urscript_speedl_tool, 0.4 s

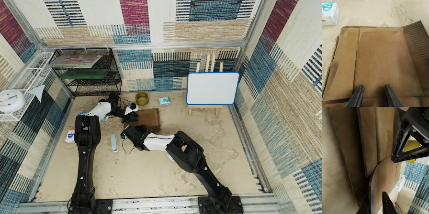R -138 866 510, -5 61 79, -5 -79 61, 19. L -182 876 603, 82 58 5, 6 0 -100, 28. Camera 901, -2 79 62, 100 3 0

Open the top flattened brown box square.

speedl(in_tool([-0.001, 0.002, 0.013, 0.00, 0.01, 0.01]), a=5) # right
rq_move(215) # right
speedl(in_tool([0.000, 0.000, 0.000, 0.00, 0.00, 0.00]), a=5) # left
rq_move(178) # left
